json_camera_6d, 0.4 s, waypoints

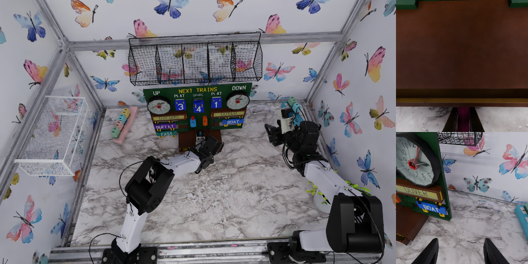R 304 -30 902, -32 -53 79, 94 -28 19, 55. L 15 103 1043, -2 -5 100, 100 -6 2, 12. Camera 945, -2 -57 -82
{"right": {"position": [0.304, -0.030, 0.902], "rotation": [-0.123, -0.799, -0.589, 0.940, -0.285, 0.190], "gripper": 0.055}, "left": {"position": [0.015, 0.103, 1.043], "rotation": [-0.064, -0.997, -0.048, 0.998, -0.065, 0.016], "gripper": 0.012}}

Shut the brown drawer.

{"right": {"position": [0.304, -0.030, 0.902], "rotation": [-0.123, -0.802, -0.584, 0.942, -0.279, 0.185], "gripper": 0.055}, "left": {"position": [0.019, 0.096, 1.047], "rotation": [-0.068, -0.993, -0.094, 0.997, -0.070, 0.019], "gripper": 0.000}}
